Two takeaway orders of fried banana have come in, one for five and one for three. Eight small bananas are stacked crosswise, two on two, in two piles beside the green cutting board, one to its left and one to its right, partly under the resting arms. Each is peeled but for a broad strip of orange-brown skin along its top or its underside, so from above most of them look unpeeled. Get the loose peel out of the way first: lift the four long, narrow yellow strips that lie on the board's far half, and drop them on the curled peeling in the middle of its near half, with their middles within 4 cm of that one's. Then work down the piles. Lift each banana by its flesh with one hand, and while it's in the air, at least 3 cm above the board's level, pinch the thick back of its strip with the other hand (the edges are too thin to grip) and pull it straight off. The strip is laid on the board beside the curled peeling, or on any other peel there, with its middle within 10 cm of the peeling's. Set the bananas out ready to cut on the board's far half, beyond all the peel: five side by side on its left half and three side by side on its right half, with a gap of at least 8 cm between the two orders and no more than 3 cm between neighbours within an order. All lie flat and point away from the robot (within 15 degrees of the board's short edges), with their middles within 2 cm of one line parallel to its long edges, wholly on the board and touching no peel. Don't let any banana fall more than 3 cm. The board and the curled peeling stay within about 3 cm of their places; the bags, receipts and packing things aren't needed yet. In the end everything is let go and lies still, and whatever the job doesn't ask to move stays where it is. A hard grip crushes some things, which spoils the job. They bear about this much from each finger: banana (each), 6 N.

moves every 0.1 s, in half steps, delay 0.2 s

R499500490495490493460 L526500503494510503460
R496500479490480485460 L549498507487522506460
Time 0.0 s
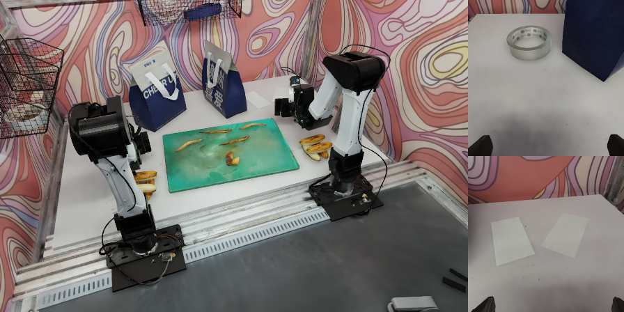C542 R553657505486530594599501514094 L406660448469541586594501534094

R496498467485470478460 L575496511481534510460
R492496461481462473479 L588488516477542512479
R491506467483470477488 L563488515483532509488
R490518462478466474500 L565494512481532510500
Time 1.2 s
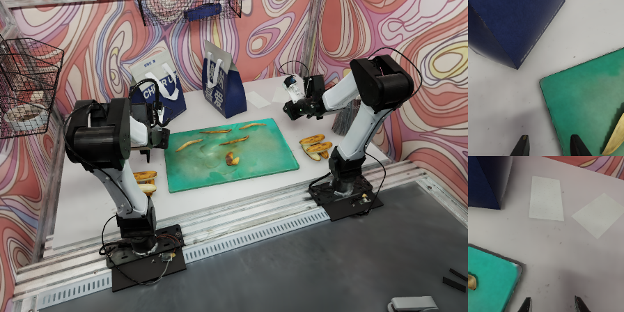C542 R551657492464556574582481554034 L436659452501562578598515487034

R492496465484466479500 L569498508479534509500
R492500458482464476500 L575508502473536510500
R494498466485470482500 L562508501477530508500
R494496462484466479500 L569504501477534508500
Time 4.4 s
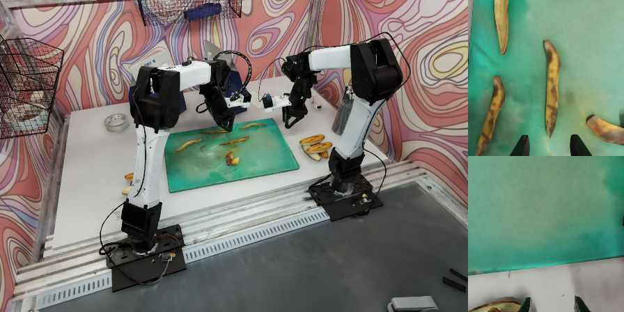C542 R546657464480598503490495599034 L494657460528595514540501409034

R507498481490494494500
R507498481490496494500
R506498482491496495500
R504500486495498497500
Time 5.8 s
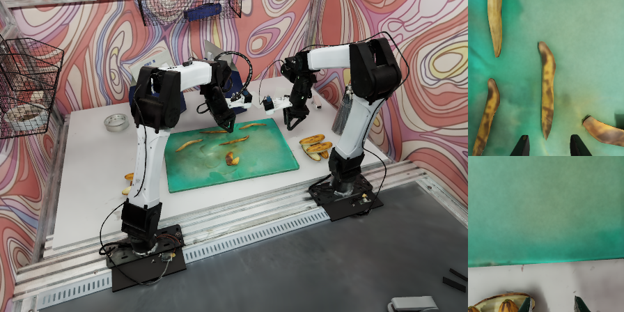C542 R547657462483598498488500599034 L496660460529595513539500408034

L524566518500492500500
L512548519504492500500
L504538516505492499500
L499526513504492500500
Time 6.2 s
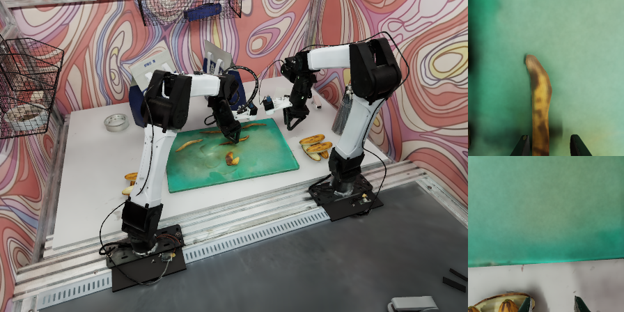C542 R547657462483598498488500599034 L500671460528595510540498408034

L498516511504494500500
L498510511503494502500
L497510505
L495510504
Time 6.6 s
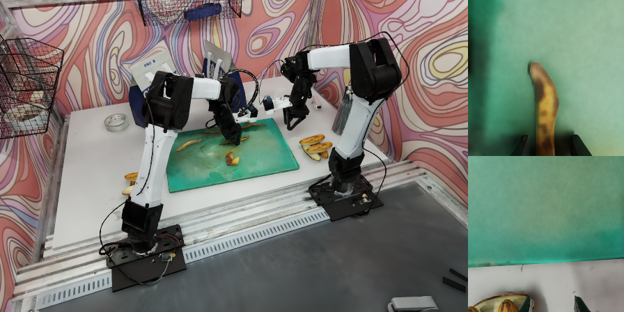C542 R547657462483598498488500599034 L500673461530595513541500409034

L495510501
L495510501
L496510500
L497508498498498503473
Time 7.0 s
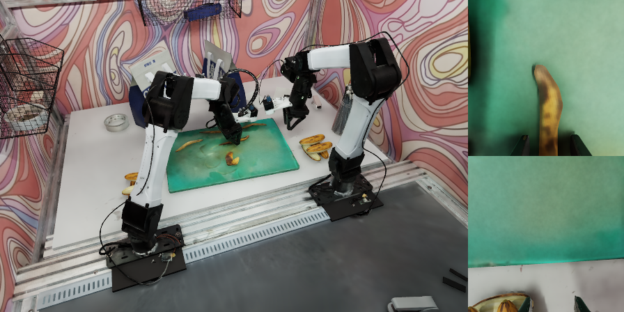C542 R547657462482598498488500599034 L500673462529595514542501409034

L495508497499500502473
L495508497498500503487
L496508495
L496508495
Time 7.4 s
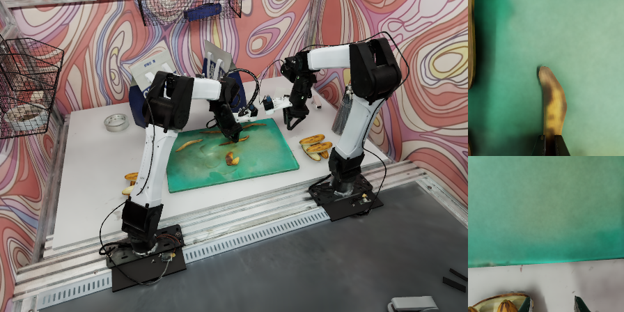C542 R547657462482598498488500599034 L500673462529595515543501410009

L497508494
L497492494497490501500
L496476495496478500500
L496456491497466501500
L494438490497456501500
L490428481500450500500
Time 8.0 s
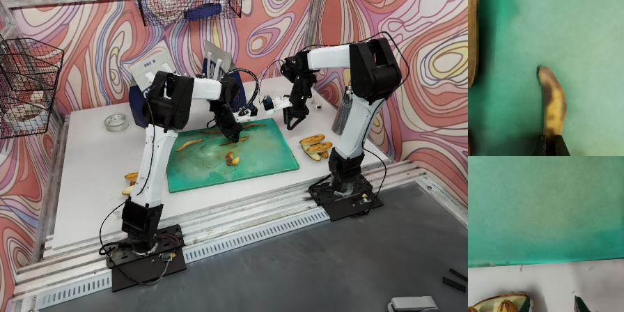C542 R547657462482598498488500599034 L501673462527595516551500414008

L487420474503446499500
L485422461505444496500
L489426459508442493500
L489438452511442493500
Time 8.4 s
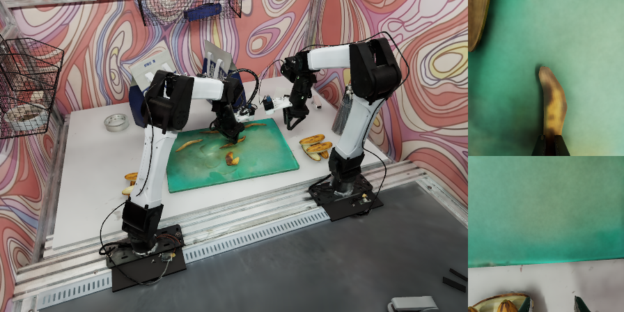C542 R547657462482598498488500599034 L498670455518597517571499430008

L491446456514442492500
R472490505 L493450459515444490500
R443482506 L495450465515444490500
R440482507 L498450483516456488500
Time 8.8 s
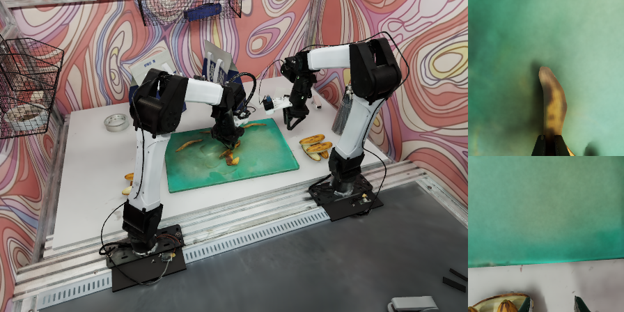C542 R547657462482598499488499599034 L496670445512597520585501447008

R438492503494502499500 L499456490516460488500
R438498503491506495500 L499462495515462490500
R424498507493506496500 L499466490514462492500
R443502502493506496500 L502462497514472492500
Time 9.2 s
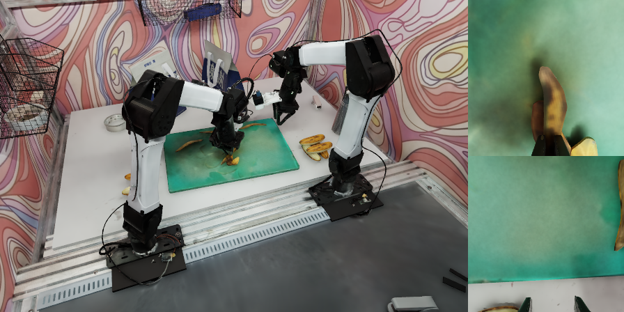C542 R535653465481598500485497599034 L494670439507597523594501465008

R447506504493506496500 L502466504514472492500
R443508506494506494500 L501476505514470492500
R424508512494504494500 L501486505513468494500
R442510504495504497500 L500484504510476494500
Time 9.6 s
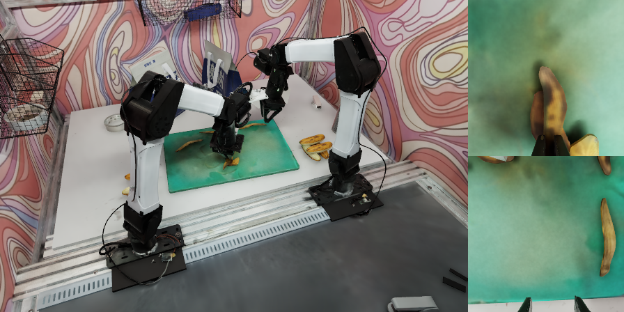C542 R524651467480598500486497599034 L494671436504597526598502479008

R446514506493506496500 L498482503507484495500
R442514508494506494500 L496480502505490496500
R420514514496504495500 L496480502505494496500
R441518505496502495500 L496480502504496498500
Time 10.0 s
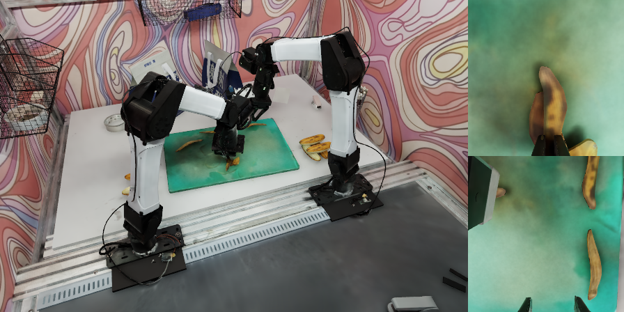C542 R511651470480598500486497599034 L495672437503596529599501488008

R447520504494504494500 L496480502
R445518507494506494500 L496480502
R432518514496504495500 L496480502
R444522505494502494500 L498482503
